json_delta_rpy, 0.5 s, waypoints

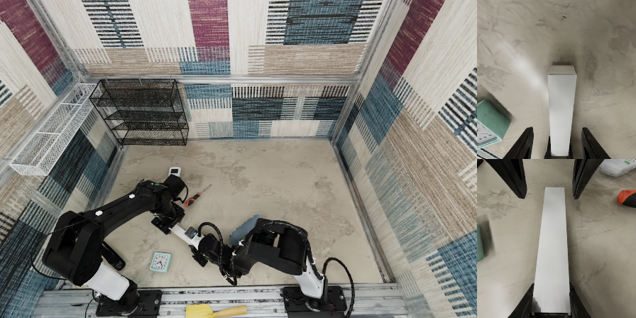R 191 114 13, 49 70 -53, 82 -58 -1, 28. L 241 190 65, -2 0 -100, 82 -58 -2, 49. Camera -114 -61 890, 64 0 -77, -2 -100 -1

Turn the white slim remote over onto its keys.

{"right": {"rotation": {"roll": 0.4, "pitch": -0.1, "yaw": 0.0}, "grip": 0.44}, "left": {"position": {"x": 0.0, "y": 0.2, "z": 0.0}, "rotation": {"roll": 0.1, "pitch": 0.0, "yaw": 0.0}, "grip": 0.51}}
